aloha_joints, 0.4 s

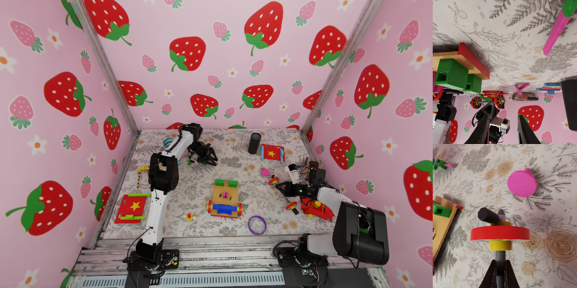R joints -16 78 33 -18 -44 -14, 289 -266 70, 51 58 -64, 29 -81 -51, 10. L joints -18 139 127 -76 45 -93, 421 52 105, -18 -69 -70, 97 -25 0, 29. Camera -132 66 863, 67 -2 -74, -2 -100 1
[-0.306, 2.430, 2.225, -1.322, 0.790, -1.629, 0.31, -0.272, 1.362, 0.572, -0.318, -0.763, -0.237, 0.10]

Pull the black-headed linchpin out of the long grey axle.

[-0.306, 2.430, 2.225, -1.322, 0.790, -1.629, 0.29, -0.273, 1.344, 0.586, -0.318, -0.767, -0.234, 0.00]
